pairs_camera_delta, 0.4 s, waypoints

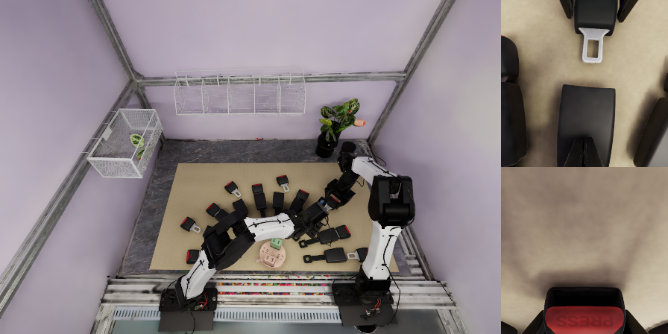R 365 155 985, -19 73 66, 65 60 -47, 56. L 250 223 915, 45 12 88, 70 56 -44, 0. Camera 912, -2 -61 -79

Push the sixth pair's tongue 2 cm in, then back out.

R: position x=+12 y=-31 z=-24 rotation rx=+7.5 ry=+1.3 rz=-1.1 grip=+20 | L: position x=-25 y=-56 z=-39 rotation rx=+10.4 ry=+2.6 rz=-4.3
